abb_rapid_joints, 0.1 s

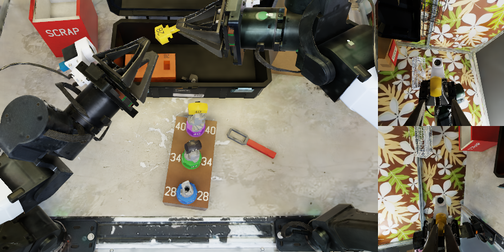R joints 29 83 77 -14 -46 73, 301 4 363, 22 95 -23, 0 -24 -97, 6. L joints -43 55 33 32 -2 -100, 264 65 352, 74 -65 17, -1 24 97, 33. Camera 4 9 721, 35 -2 -94, -1 -100 2
T_ROB_R: MoveAbsJ [29.5,82.6,76.9,-13.7,-45.9,72.6], vmax, fine, tool0;
T_ROB_R: g_MoveTo 5.6;
T_ROB_L: MoveAbsJ [-42.9,55.3,33.1,32.2,-1.6,-100.1], vmax, fine, tool0;
T_ROB_L: g_MoveTo 32.8;

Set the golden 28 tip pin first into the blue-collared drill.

T_ROB_R: g_MoveTo 0.0;
T_ROB_L: MoveAbsJ [-41.2,56.6,33.3,32.8,1.0,-100.2], vmax, fine, tool0;
T_ROB_L: g_MoveTo 34.0;
